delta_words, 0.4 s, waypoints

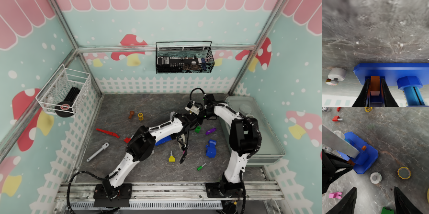R 193 778 512, -67 73 9, 40 25 88, 59. L 94 837 437, -13 95 28, -91 0 -41, 14. Camera 883, 0 78 63, 100 0 0

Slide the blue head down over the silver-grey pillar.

R right 0 tipaway 0 open 1 L up 2 near 2 tipnear 1 tipright 1 open 15
